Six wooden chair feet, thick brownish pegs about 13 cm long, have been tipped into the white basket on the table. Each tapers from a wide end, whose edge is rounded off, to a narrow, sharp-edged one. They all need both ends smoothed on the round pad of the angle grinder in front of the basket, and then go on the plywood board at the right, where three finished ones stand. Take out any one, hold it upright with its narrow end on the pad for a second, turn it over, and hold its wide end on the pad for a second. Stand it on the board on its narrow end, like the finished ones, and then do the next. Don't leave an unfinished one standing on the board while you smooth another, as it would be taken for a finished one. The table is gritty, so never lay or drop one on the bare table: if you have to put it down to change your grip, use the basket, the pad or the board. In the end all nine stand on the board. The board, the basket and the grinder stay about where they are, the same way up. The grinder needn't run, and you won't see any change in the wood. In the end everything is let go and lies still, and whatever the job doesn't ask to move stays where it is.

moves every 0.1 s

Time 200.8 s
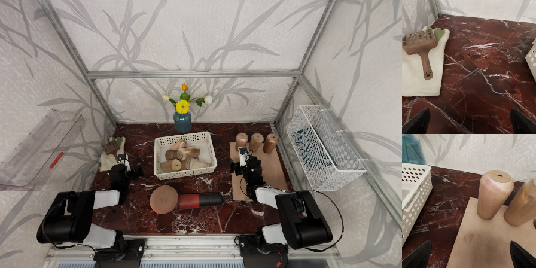C550 R549690374487536592598491517095 L404702370479550584597502523095

R494495497499492501500 L504497497499508500500
R487489493498484502500 L509493495499516499500
R480483490498477503500 L514489492499523499500
R476478489498474503500 L517486491500527500500
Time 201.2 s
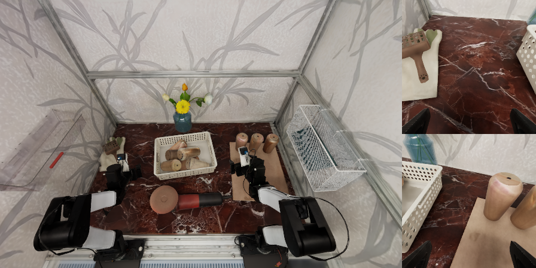C550 R547688372475537590595493529095 L405700369490550586599501511095

R472478488498471503500 L522487489500530501500
R471481484497470502500 L525490488499532501500
R471482480496469502500 L527488487500532501500
R470481478496469502500 L527484488501532500500
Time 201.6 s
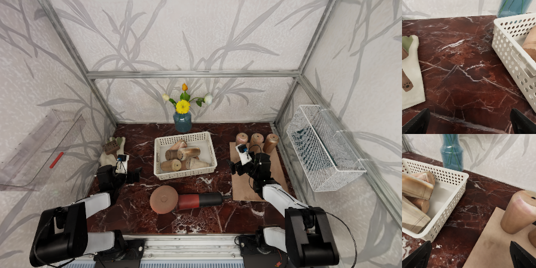C550 R540681369453537580585496552095 L410698365513552585599500485095

R472479476497470503500 L527479489503531500500
R474481475497472503500 L525479490504529500500
R479484476497476503500 L523482489504525500500
R482486479498480502500 L520485490503521500500
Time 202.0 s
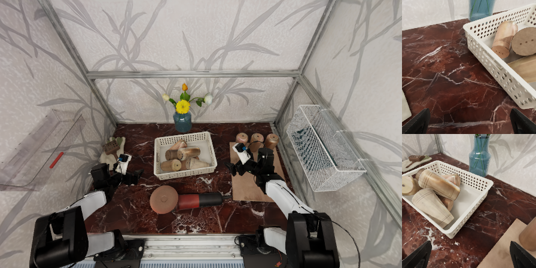C550 R534675364434537566570499571095 L416694362533550580592500461095

R485488481498484502500 L516486491502517500500
R488488484499487502500 L513485493503514500500
R491488486499489502500 L510485494503511500500
R492487488500490502500 L509486494503510500500
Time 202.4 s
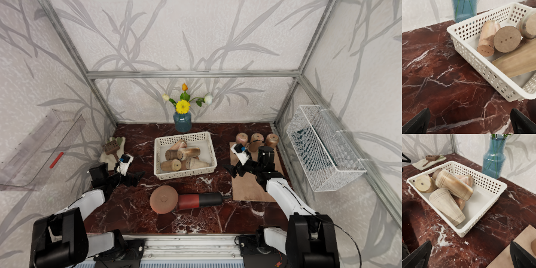C550 R531673360427538557562501578095 L419692360543550575587500451095

R493487489500491502500 L508486495503509500500
R493487489500491502500 L507485496503509500500
R494488490500492502500 L506486497503508500500
R495490492500494501500 L504487498503506500500
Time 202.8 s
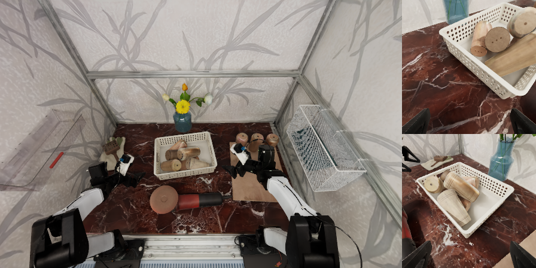C550 R530672358424537553557502582095 L421691358547550572584500445095

R497492494500495501500 L503489499503504499500
R498493495500497501500 L502490499503503499500
R498492496501497501500 L502489500503502499500
R498493497 L501490500503502500500
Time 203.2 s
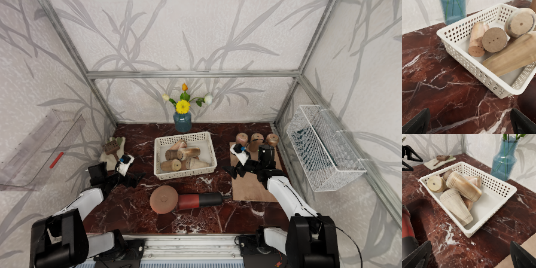C550 R529671357423538551555502583095 L421690358549550572583500444095

R499493498 L501491501
R499495499 L501493501
R500497499 L500497501
hold
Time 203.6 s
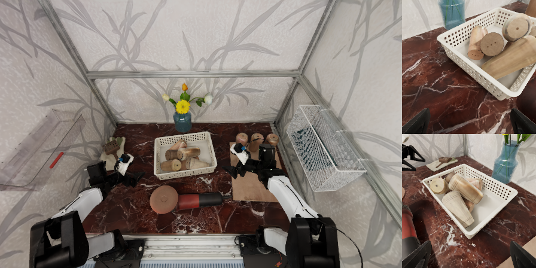C550 R529670356421537550554502584095 L422688358550548572582502442095

hold
hold
hold
R489502510500494497477
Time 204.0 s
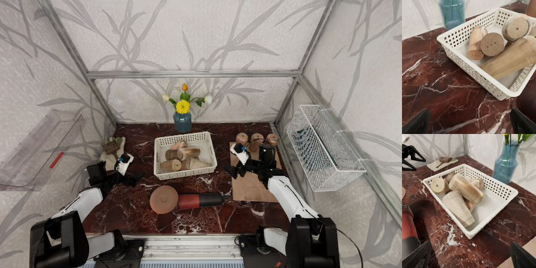C550 R529669357421537550554501584090 L422688358550548572582502442095

R478504520500488493477
R478507520500489493488
R473514518500486491500
R473518517500486488500
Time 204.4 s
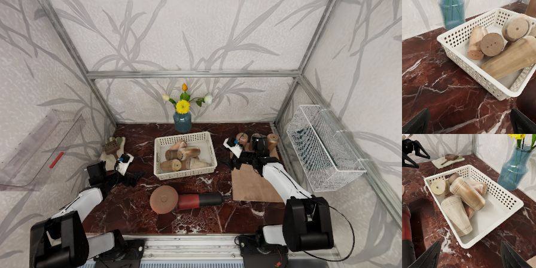C550 R522669364418540540542496591073 L421688358550548572582502442095

R478515516500488490500
R477517516501488487500
R476521514500487485500
R470522518501484483500
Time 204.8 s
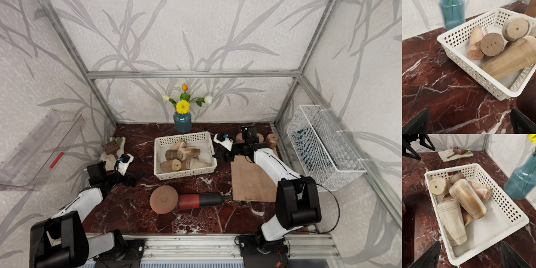C550 R514669371417547530528488595073 L421688358550548572582502442095

R469526516502482482500
R473529511502482481500
R475530508502482480500
R476530506502482480500
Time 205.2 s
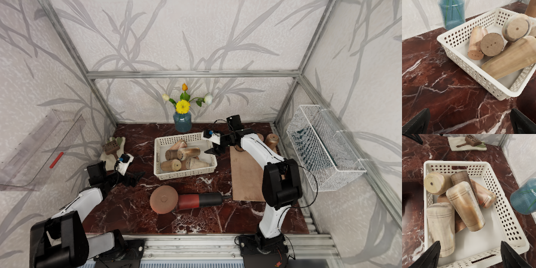C550 R504671378420557518507478597073 L421688358550548572582502442095

R477530505501482479500
R479532503501482479500
R480533501501482479500
R483535498500482479500
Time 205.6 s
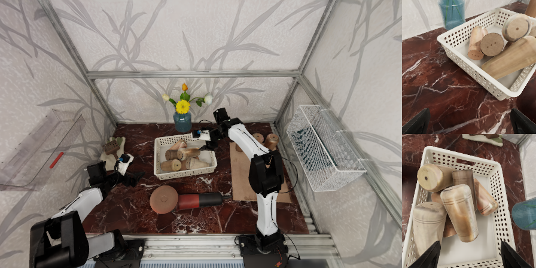C550 R495674383427568510485470594073 L421688358550548572582502442095

R487535496499483481500
R493533494498486483500
R498534491496489486500
R499533490495492488500
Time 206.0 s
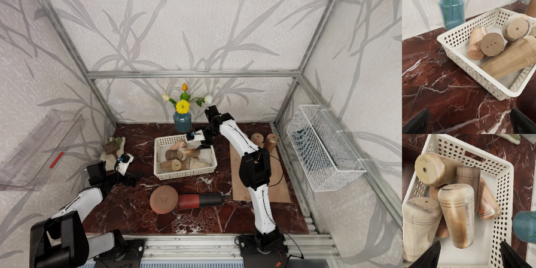C550 R491677385434575504469468590073 L421688358550548572582502442095

R499531491495493490500
R497530492496494490500
R496529493496495491500
R496529493496495492500
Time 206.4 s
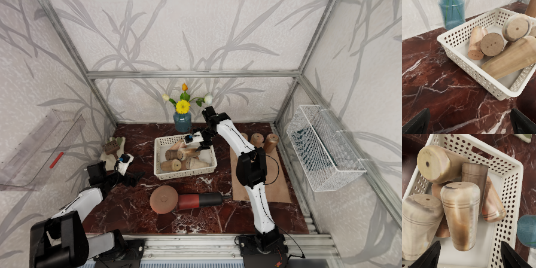C550 R490680384438578501462469587073 L421688358550548572582502442095

R496529493496495492500
R499527494495497493500
R500524494495498494500
R501522493495499494500
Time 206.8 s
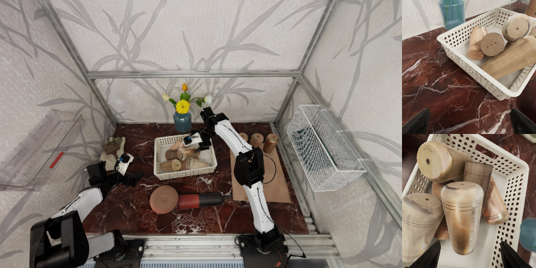C550 R489682384440580500459469586073 L421688358550548572582502442095

R501520494495499495500
R501520494495499495500
R500520494495499495500
R500519494495500495500
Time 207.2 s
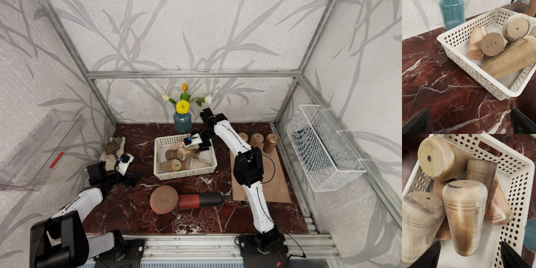C550 R489685384441581498458472586073 L421688358550548572582502442095

R500513495497500497500
R501505497
hold
hold
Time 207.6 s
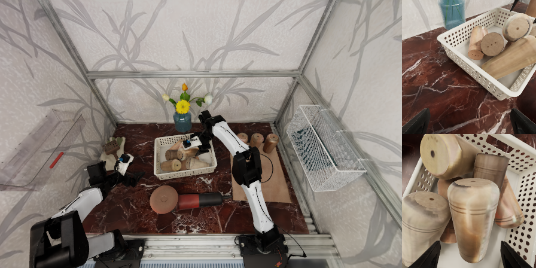C550 R489688382444582495457476587073 L421688358550548572582502442095

R501496501
R500495502
R500495502
R500495501
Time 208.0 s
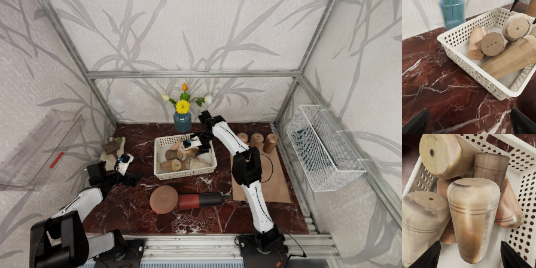C550 R489689382444582495457475587073 L421688358550548572582502442095

R500495500
R500495500
R500495500
R500495500
R500495500
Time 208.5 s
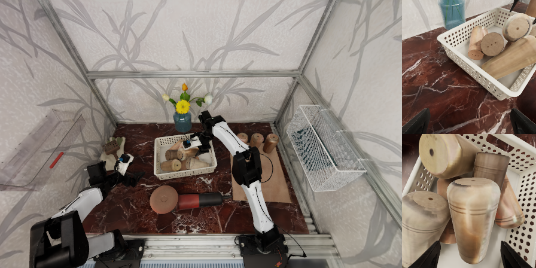C550 R489689382444582495457475587073 L421688358550548572582502442095

R493504501502500500495
R488512502503501500495
R488517503
R489519504
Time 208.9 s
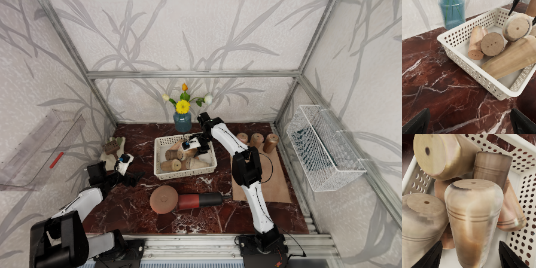C550 R487691382443582497457474586069 L421688358550548572582502442095

R491517506
R495519507
R497522505
R497522504
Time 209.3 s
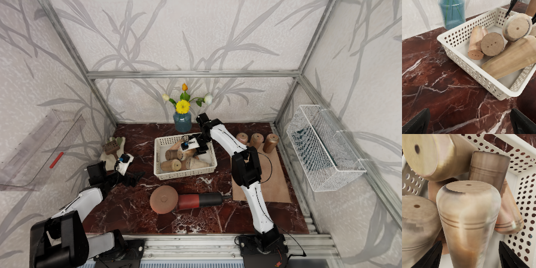C550 R486692384442582499457471586069 L421688358550548572582502442095

R498523503
R498524503497501498500
R498527502497501498500
R498529502496501498500
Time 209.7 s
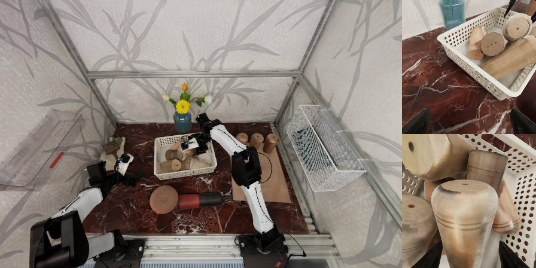C550 R485693385442581500458469585069 L421688358550548572582502442095

R498529501496501497500
R499527500496501497500
R499527500495501497500
R499526499495501497500
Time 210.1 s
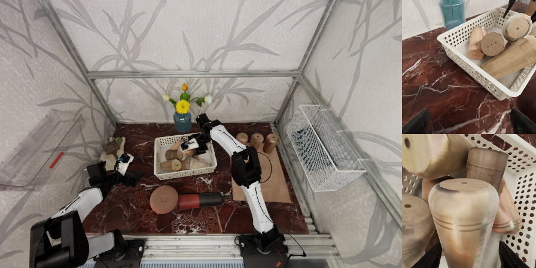C550 R485693385442581501458469585069 L421688358550548572582502442095

R499526499495501497500
R499525499496501497500
R499522499496500498500
R499513499
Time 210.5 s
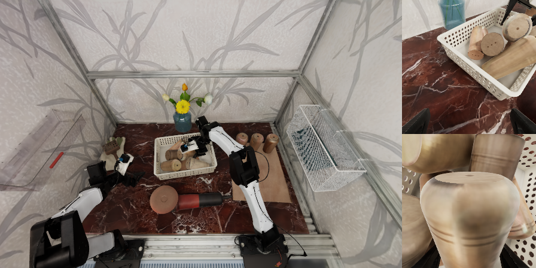C550 R485699385443582499458472586069 L421688358550548572582502442095

R500505500
hold
hold
hold
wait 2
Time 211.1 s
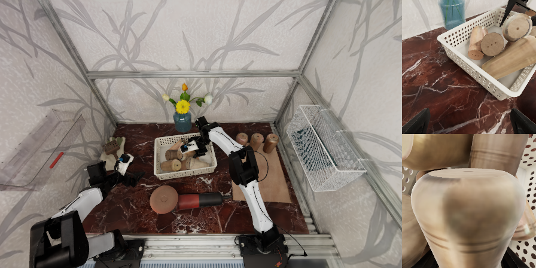C550 R485700385443582499458473586068 L421688358550548572582502443095

hold
R500499499
R500499499
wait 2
R500499499500500500460
